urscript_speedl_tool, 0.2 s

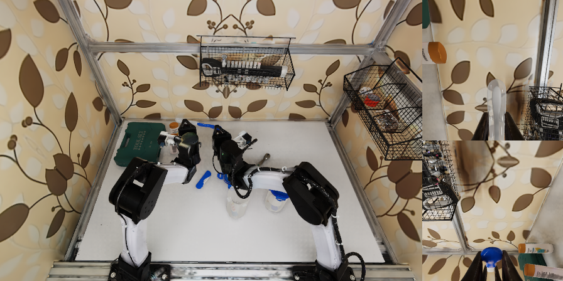R 25 666 611, -20 2 98, 2 100 -1, 21. L -103 666 645, -21 3 98, 0 -100 3, 19. Camera 885, 0 77 64, 100 0 0

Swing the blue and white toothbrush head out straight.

speedl(in_tool([0.004, -0.001, 0.000, 0.00, 0.03, 0.00]), a=5) # right
rq_move(226) # right
speedl(in_tool([-0.004, 0.005, -0.004, -0.03, -0.02, -0.02]), a=5) # left
rq_move(213) # left
